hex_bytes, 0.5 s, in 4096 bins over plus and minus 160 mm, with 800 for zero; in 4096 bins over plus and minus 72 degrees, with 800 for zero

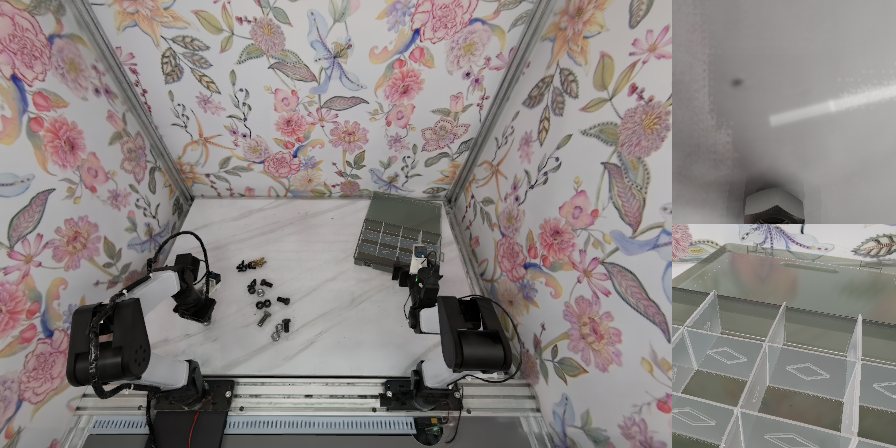R 253 794 504, 7 30 95, 100 -4 -6, 95. L -407 866 341, -1 100 -3, 97 0 -26, 25. Camera 899, 0 77 64, 100 0 0

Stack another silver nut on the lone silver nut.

8008008008008008000007FB7F4806800800800D9C
